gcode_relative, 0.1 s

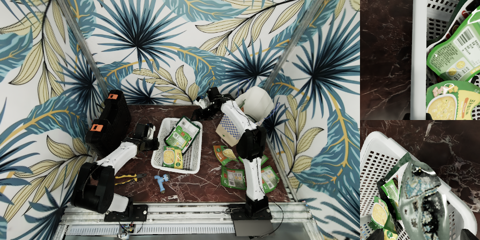R 468 -59 169, 12 57 -81, 43 -77 -47, 75. L 335 177 99, 44 -39 -81, -13 -92 37, 11. Camera -103 64 880, 62 -2 -78, -1 -100 2

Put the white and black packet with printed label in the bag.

T1 G91 G1 X1.0 Y0.0 Z-0.6 A0.1 B0.1 C0.2 S75.3
T2 G91 G1 X0.0 Y0.0 Z0.0 A0.1 B0.1 C-0.1 S0.0
